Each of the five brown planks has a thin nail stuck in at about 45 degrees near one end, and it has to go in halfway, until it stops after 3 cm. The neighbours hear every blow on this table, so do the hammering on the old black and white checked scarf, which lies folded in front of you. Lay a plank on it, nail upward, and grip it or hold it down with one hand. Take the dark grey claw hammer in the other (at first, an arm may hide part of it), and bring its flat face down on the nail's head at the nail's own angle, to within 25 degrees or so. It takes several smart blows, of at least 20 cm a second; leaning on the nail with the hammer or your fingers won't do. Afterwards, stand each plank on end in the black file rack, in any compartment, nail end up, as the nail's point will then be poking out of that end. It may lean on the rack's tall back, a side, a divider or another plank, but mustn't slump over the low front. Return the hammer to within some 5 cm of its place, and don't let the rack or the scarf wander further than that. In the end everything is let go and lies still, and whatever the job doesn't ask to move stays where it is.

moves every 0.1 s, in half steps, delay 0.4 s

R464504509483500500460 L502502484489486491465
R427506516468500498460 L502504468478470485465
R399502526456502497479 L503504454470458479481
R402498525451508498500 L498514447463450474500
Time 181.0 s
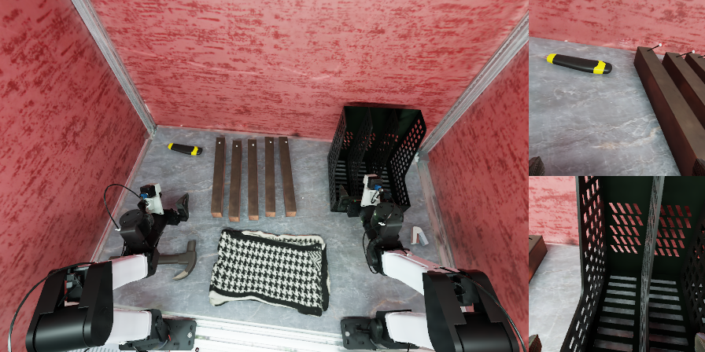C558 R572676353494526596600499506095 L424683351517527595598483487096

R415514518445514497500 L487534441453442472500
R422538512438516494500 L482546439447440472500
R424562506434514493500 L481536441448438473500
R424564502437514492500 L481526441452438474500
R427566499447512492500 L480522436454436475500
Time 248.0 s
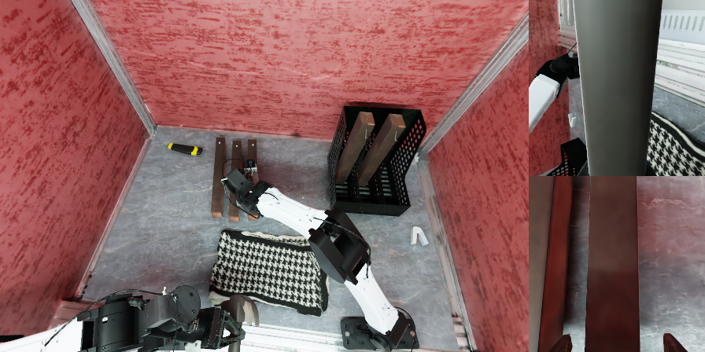C558 R488700361499581558600498505055 L485659253577562484437577498028

R503514499
R503514499
R503516497
R503516497
R503514497
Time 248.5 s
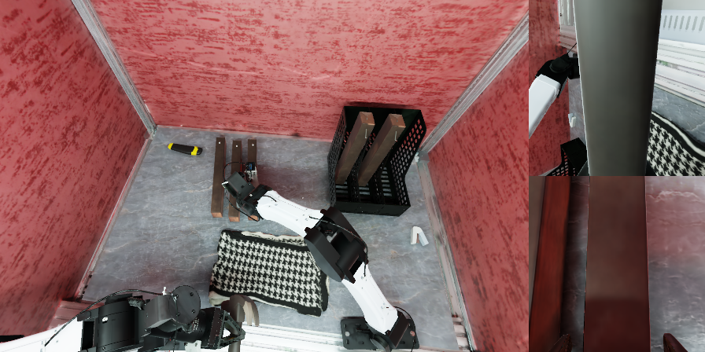C558 R487704362498581559600499505055 L485659253577562484437577498028

R501508498
hold
hold
hold
hold
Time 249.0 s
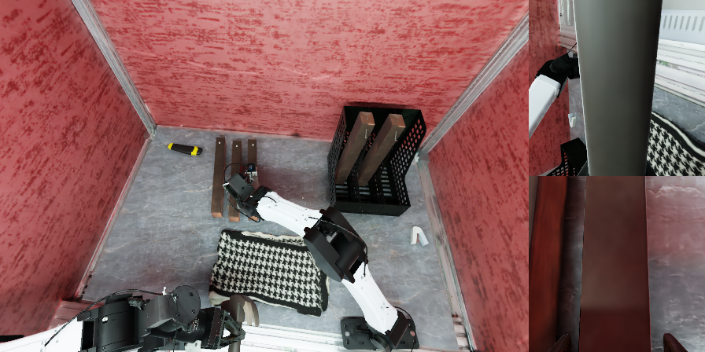C558 R488705361498581559600499505055 L485659253577562484437577498028

R503500499501502498460
R503500499501502498460
R502500501501502498463
R503500499501502498466
R503500499501502498466
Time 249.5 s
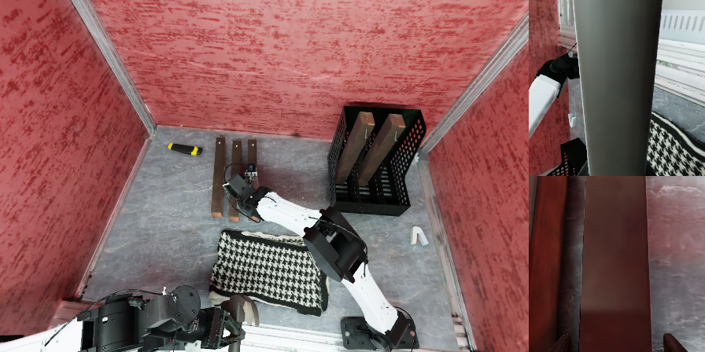C558 R488706361498580559600499505046 L485659253577562484437577498028

R503500499501502498466
R498430499507502503490
R496360499515504506490
R497306490518504509490
R497256486521502513490
R510240465525494519490
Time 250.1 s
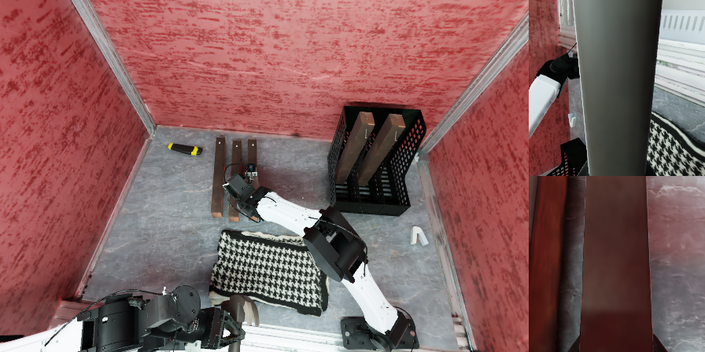C558 R488706361498580559600500504035 L485659253577562484437577498028

R523244449530486523490
R545284425527472519490
R554334414523460513490
R544380423519448512490
R523402438520438515490
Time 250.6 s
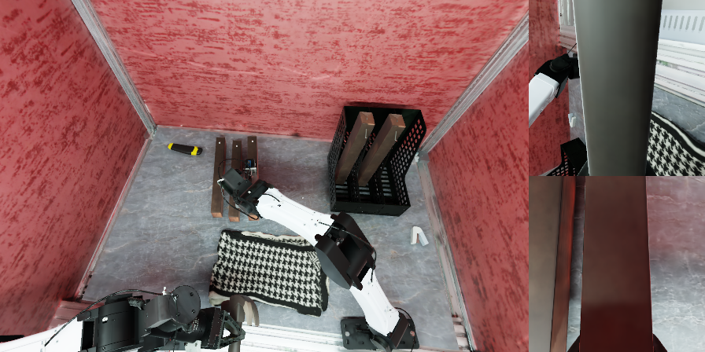C558 R489689355500582558600497505035 L485659253577562484437577498028

R501408460522428520490
R489406474525422523490
R484406487529418525490
R481408488531414525490
R476414484531410525490
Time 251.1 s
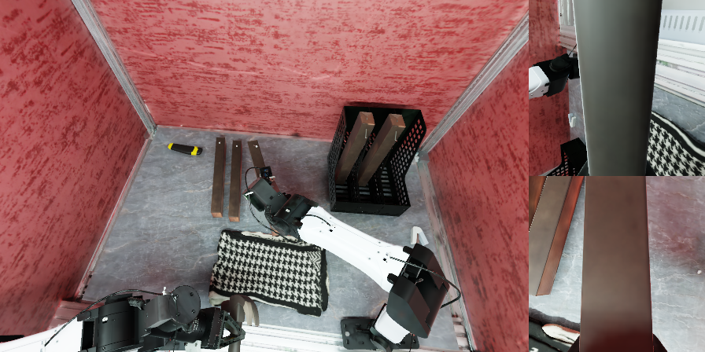C558 R503674335487583555596496529035 L485659253577562484437577498028

R474418479531406525490
R476420475530406527490
R478422469528404526490
R480424464527402528490
R483430457524402527490
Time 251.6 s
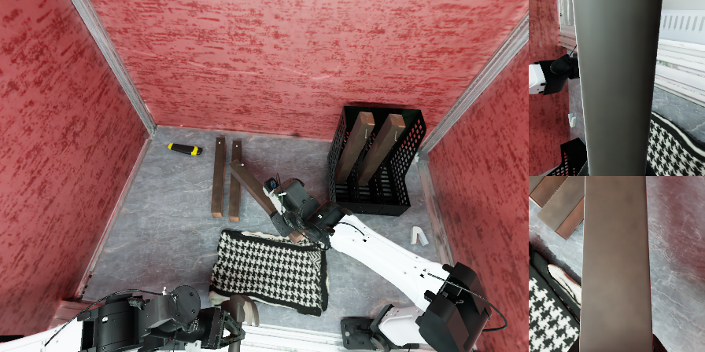C558 R509675328465585540575500566035 L485659253577562484437577498028

R489438448519402527490
R492444441517402526490
R492448441513402527490
R488452444510404528490
R488456445507408531490
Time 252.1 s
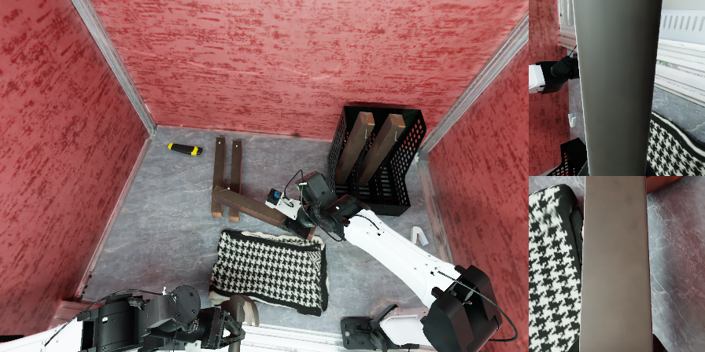C558 R512677324449584519537502593035 L485659253577562484437577498028

R493460443504414532490
R492470445502424533490
R490478451502434533490
R484492459500450532490
R480502468500462532490
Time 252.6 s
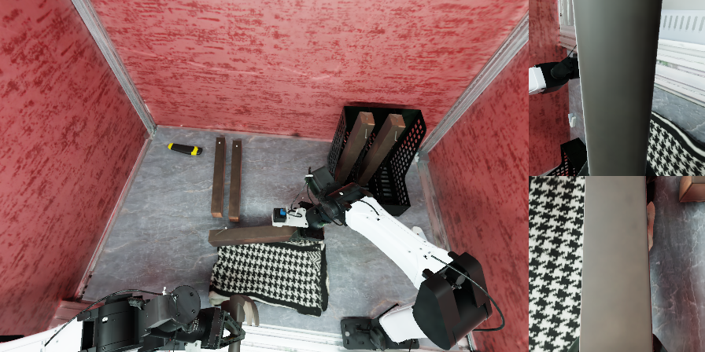C558 R516680316447585491489504599035 L485659253577562484437577498028

R478514474497476533490 L493502527500486500490
R477526478495484533490 L486504557498472499490
R474528485496490531490 L479506580499460502490
R468524494498492532490 L475512583499458502490
R468518498497494533490 L471516577499462504490
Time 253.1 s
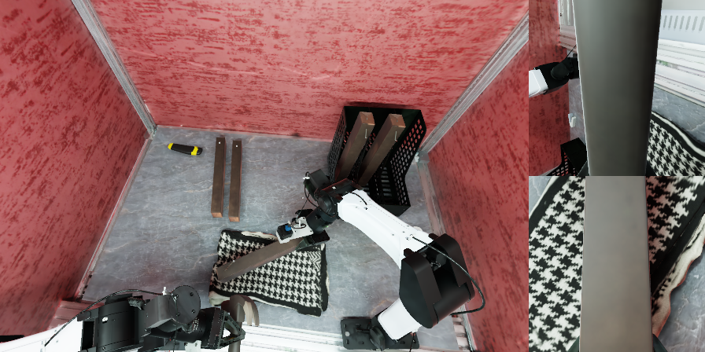C558 R519687310452584475459503591035 L485659253577562484437577497028

R471516501498496532490 L471518577499462504490
R487516499498496521490 L473522578497462503490
R502516501499498513490 L475524574497464503490
R506512500502498505490 L484522545497476503490
R512518498502498501490 L496518520499490502490
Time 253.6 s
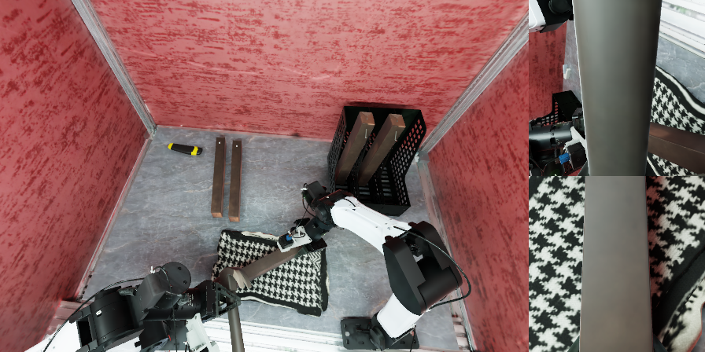C558 R519700309450582471455504589035 L482659270579561507441578479028

R510516497 L503518503
R510514497 L504518501
R510514497 L504518501
R510512497 L504518501
R510512497 L502514501
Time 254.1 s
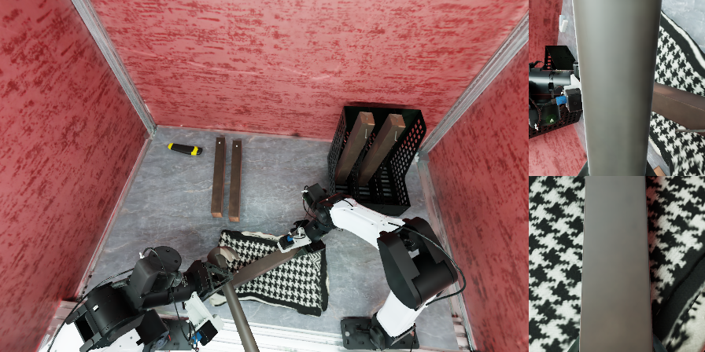C558 R518702309447580471454502589035 L477659282576561523446578468028

R510512497 L502508501
R510512497
R510512497
R510512497
R510512497
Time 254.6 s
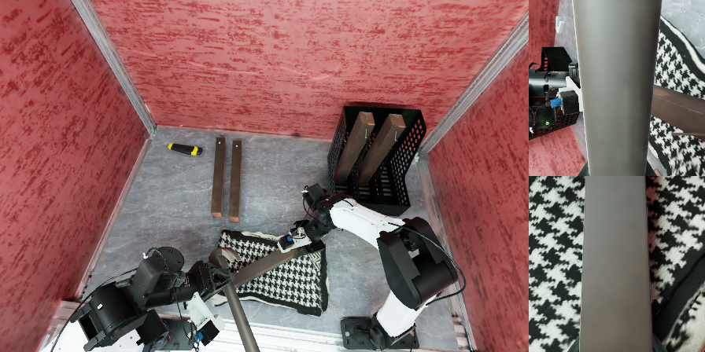C558 R518702309447580471454502589035 L478661281575562522445577468028

R510512497
R510512497
R510512497
R510514502 L549500511
R510516506 L598500524
R510516506 L635496535
R510516506 L643478551505492493490
R510516506 L618448554510488485490
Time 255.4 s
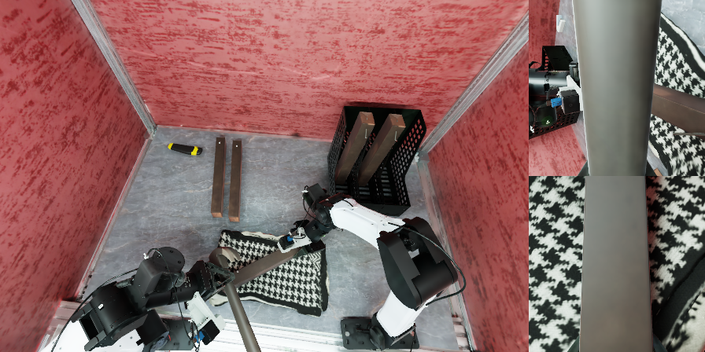C558 R518702309447580471454502589035 L478661282575562523446578468028

R510516506 L595426549514488476490
R510516506 L559428537513490477490
R510516506 L532446523510494485490
R510516506 L458544481506496491490
R510516506 L395632445505496493490
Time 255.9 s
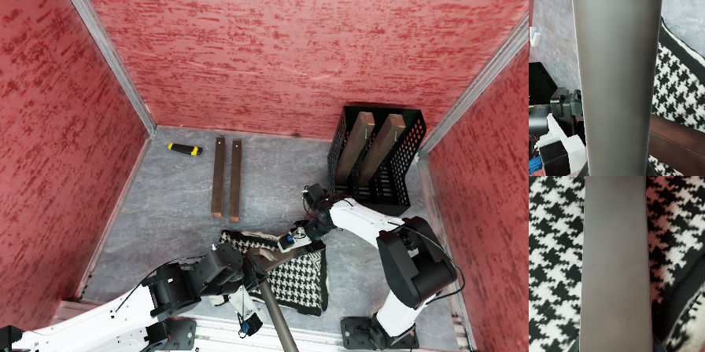C558 R518702309447579470455503589035 L500670285569570516437570465028

R510516506 L399626446
R510516506 L439574469
R510514506 L536440529497494503490
R510516506 L588370559494494509490
R510516506 L583370555498496506490
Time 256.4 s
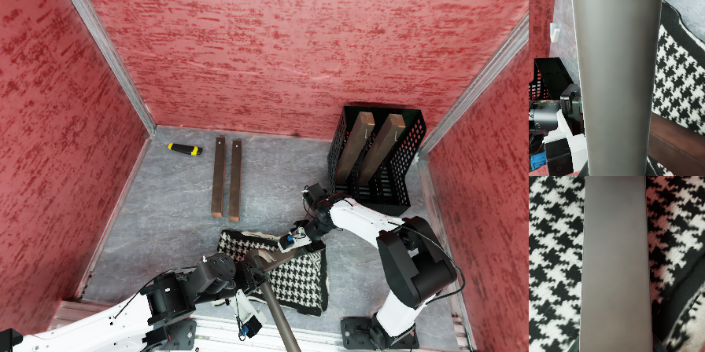C558 R518702309446579470455503589035 L496676282576561521446578469028

R510516506 L556392538506498491490
R510516506 L446532478505498493490
R510516506 L365668433497498507490
R510516506 L376664437496498511490
R510516506 L431590468496496509490
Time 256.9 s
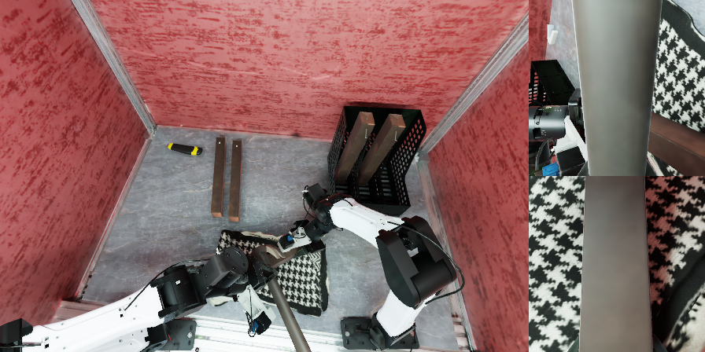C558 R518702309446579470455503589035 L505667286575563520444576468028

R512516507 L536438529496494505490
R512516507 L588370559494494509490
R512516507 L583370555498496506490
R512516507 L556392538506498491490
R512516507 L448532479505498493490
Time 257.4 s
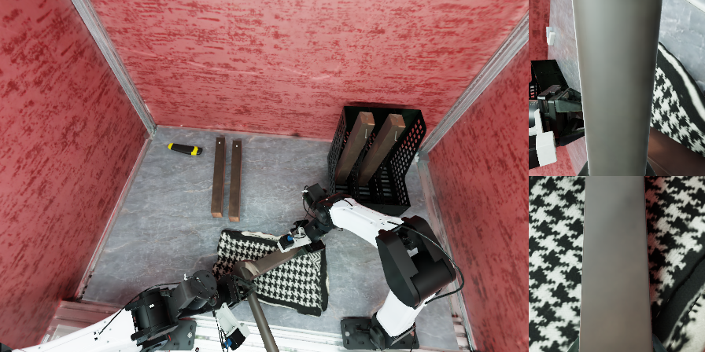C558 R518702309446579470455503589035 L491681279577559522447580470028

R512516507 L367666434498498506490
R512516507 L378664438496498511490
R512516507 L430592470496496509490
R516516509 L509486515491492511490
R516516509 L544446535490494515490
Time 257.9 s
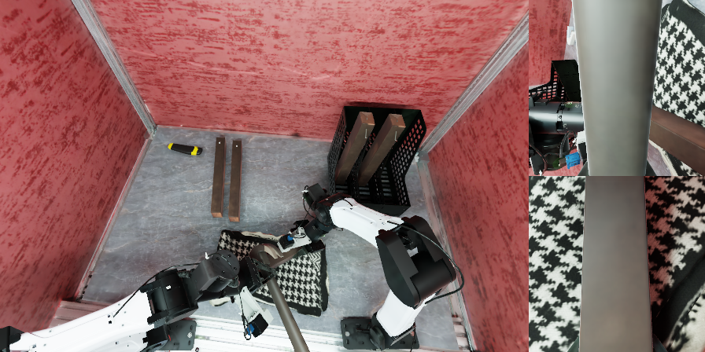C558 R518702309446578470455503589035 L499670283578559522448580470028

R517516507 L501416529492494514490
R516516509504500495490 L451388519
R516516509504500495490 L396382501504498495490
R517516507504500495490 L372402485
R517516507504500495490 L409450474494508510490
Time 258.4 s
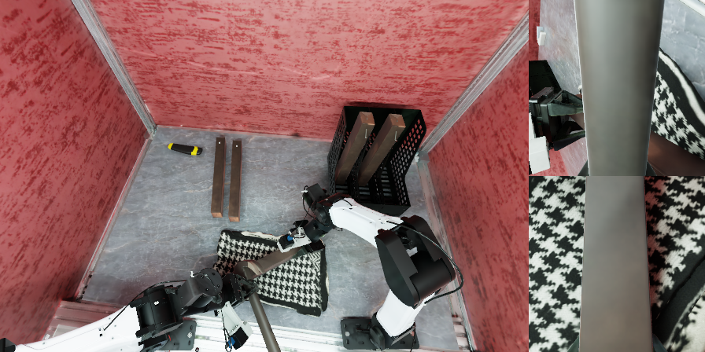C558 R517702308445578469454503589035 L492681279574564520443576468028

R516516509504500495490 L451488465490514513490
R516516509504500495490 L485510462489518511490
R516516509504500495490 L493510469491514507490
R517516507504500495490 L497498481497510503490
R517516507504500495490 L499492487500508500490
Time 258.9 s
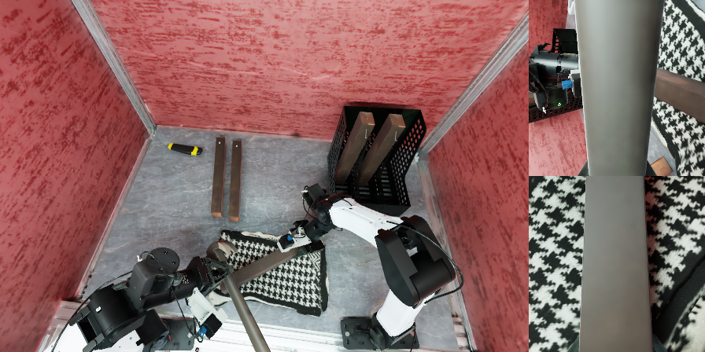C558 R517702308445578469454503589035 L477659285576558530451581467028

R516516509504500495490 L500490489500506500490
R516516509504500495490 L502486494
R517516507504500495490 L503486499
R517516507504500495490 L502490501
R517516507504500495490
